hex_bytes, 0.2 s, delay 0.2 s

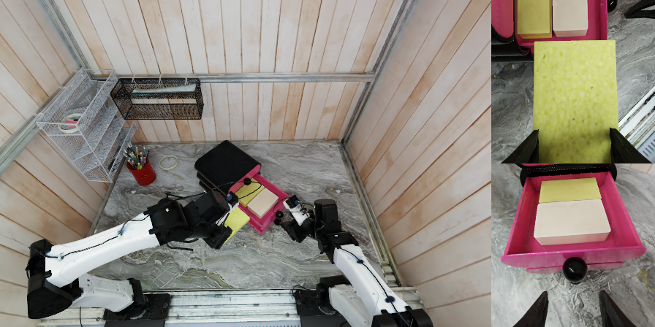R 145 770 373, -55 62 56, 73 3 68, 54. L -81 672 298, 33 88 35, 72 0 -69, 63. Camera 880, -1 77 64, 100 1 0

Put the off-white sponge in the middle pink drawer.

8077F780080780E7F56D9800800800800800800612
